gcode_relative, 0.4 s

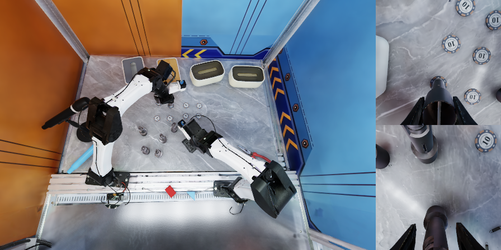R 218 -71 56, 24 25 -94, 73 -68 0, 53. L 429 56 81, 14 -31 -94, -91 -42 1, 37. Camera 15 -35 849, 34 -2 -94, 9 -99 5

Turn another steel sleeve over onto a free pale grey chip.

T1 G91 G1 X-0.7 Y0.6 Z-0.3 A0.1 B0.2 C0.1 S12.4
T2 G91 G1 X-0.5 Y0.1 Z0.2 A-0.1 B-0.1 C0.0 S60.0
